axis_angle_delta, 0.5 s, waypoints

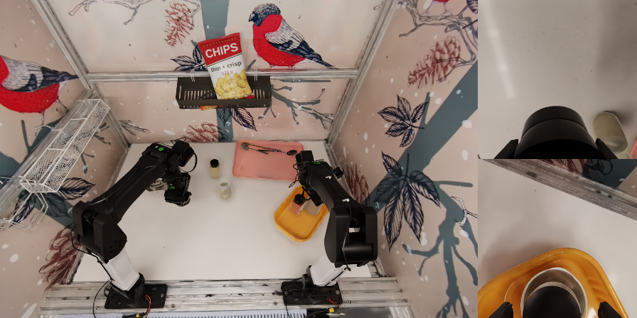R 325 -381 125, 17 -50 -85, -94 -35 2, 62. L 294 156 176, 1 -3 -100, 100 -7 1, 56. Camera -124 -55 883, 65 0 -76, -2 -100 -1

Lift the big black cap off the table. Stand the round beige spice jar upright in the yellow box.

right position: -0.6 0.5 0.7; rotation: 0.31 0.95 0.02 2.0; gripper: 7.1
left position: -0.1 0.0 0.0; rotation: 0.20 0.80 0.57 0.3; gripper: 3.9
